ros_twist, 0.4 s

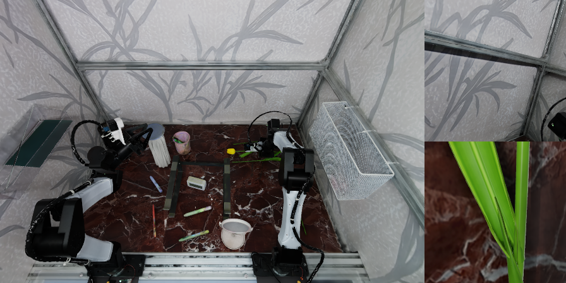R 516 -310 21, 30 17 -94, 95 0 31, 40. L 399 194 333, 69 -68 26, -73 -63 28, 46. Camera -119 -54 885, 64 0 -77, 0 -100 0

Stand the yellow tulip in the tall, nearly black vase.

right_twist: {linear: {x: 0.004, y: 0.001, z: -0.030}, angular: {x: 0.00, y: 0.00, z: 0.00}}
right_gripper: {position: 0.039}
left_twist: {linear: {x: 0.044, y: -0.091, z: 0.129}, angular: {x: 0.16, y: -0.36, z: -0.58}}
left_gripper: {position: 0.046}
